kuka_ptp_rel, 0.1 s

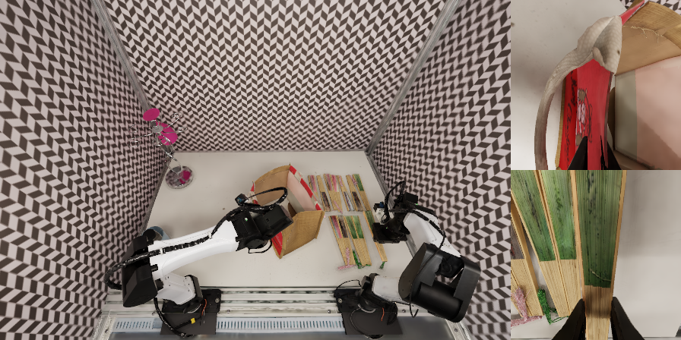R joints -28 75 47 -56 -2 -27, 196 -398 68, 8 -1 -100, -1 -100 1, 23. L joints -65 80 66 -47 -36 -94, 234 50 193, 69 -10 -71, 42 -75 52, 12. Camera -114 70 872, 64 1 -77, 0 -100 -1

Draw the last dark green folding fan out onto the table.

R: PTP_REL {A1 -0.01, A2 0.71, A3 -1.13, A4 1.77, A5 0.03, A6 -0.04}
R: GRIP(0.0)
L: GRIP(0.0)
